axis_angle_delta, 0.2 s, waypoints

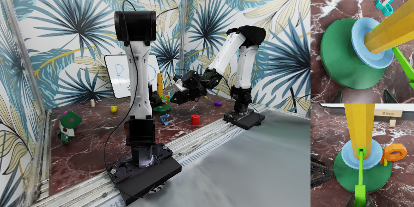R 241 -32 85, 85 17 -49, 19 -98 -2, 12. L 283 49 59, 41 -71 -57, -45 -70 55, 46. Camera -301 462 349, 77 -53 -36, -57 -82 0

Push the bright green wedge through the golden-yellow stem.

right position: 0.2 0.0 -0.2; rotation: -0.89 0.44 0.09 0.4; gripper: 0.0
left position: 0.0 0.0 0.0; rotation: -0.39 0.69 0.61 0.1; gripper: 4.6
